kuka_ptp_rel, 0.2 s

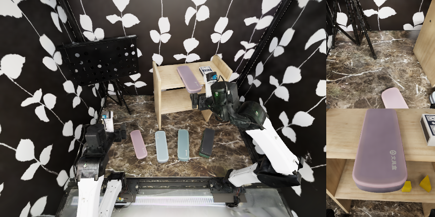R joints 49 82 115 -62 32 16, 296 -104 461, 89 21 -41, 23 -97 -1, 91. L joints 3 34 59 -50 1 1, 217 307 320, 90 0 -44, 0 -100 0, 90. Camera -138 79 887, 64 -2 -77, -1 -100 1

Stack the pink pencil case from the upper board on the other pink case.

R: PTP_REL {A1 -2.21, A2 2.11, A3 0.09, A4 2.68, A5 -2.02, A6 -1.17}
R: GRIP(92.4)
L: GRIP(90.3)
